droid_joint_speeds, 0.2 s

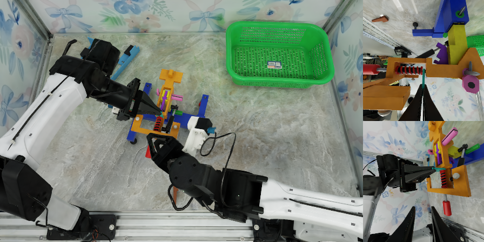R joints 76 76 57 -5 30 91, 188 68 276, 68 63 -36, -13 -38 -91, 31. L joints -17 97 86 -68 55 -99, 282 73 241, -14 -82 -56, 97 -21 7, 3. Camera -2 0 844, 39 1 -92, 0 -100 -1

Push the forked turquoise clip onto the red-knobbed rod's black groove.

[0.22, 0.19, 0.11, -0.19, 0.41, 0.15, 0.79, -0.01, -0.01, 0.03, -0.03, 0.00, -0.01, 1.00]
